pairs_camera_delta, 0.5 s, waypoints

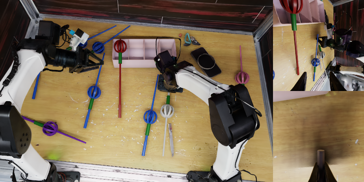R 146 -17 916, 9 16 98, 99 12 -11, 11. L -140 -96 743, 83 10 54, 55 -21 -81, 40. Camera 846, 2 -40 -92

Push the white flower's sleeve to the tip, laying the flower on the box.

R: position x=-53 y=-21 z=-63 rotation rx=-0.1 ry=-19.8 rz=-40.5 grip=-2 | L: position x=-31 y=+27 z=-13 rotation rx=+0.1 ry=+5.7 rz=+4.6 grip=-1
